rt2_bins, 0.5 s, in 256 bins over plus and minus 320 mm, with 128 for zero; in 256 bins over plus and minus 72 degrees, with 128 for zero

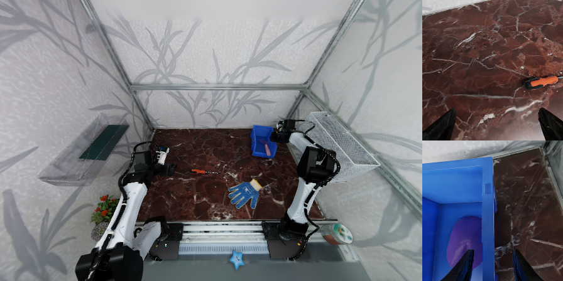R 552 -406 90, 59 -4 -80, -19 -98 -9, 46. L 301 302 167, 67 -20 -72, -28 -96 1, 92. Camera -45 62 789, 64 0 -77, -1 -100 0

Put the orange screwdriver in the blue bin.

0 113 140 154 128 127 137 129 128 128 128 128 128 128 0
